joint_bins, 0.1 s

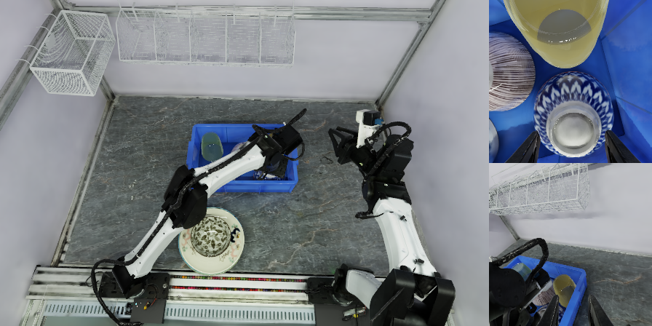R joints -10 67 45 7 -40 6, 378 -262 287, 85 50 -18, 45 -86 -26, 28. L joints -51 142 132 -63 -13 -34, 376 -95 80, 33 -8 -94, -26 -96 -1, 60. Camera -104 -15 930, 50 1 -86, 3 -100 1

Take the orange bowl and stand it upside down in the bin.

128 128 128 128 128 128 78 130 123 120 134 127 130 165
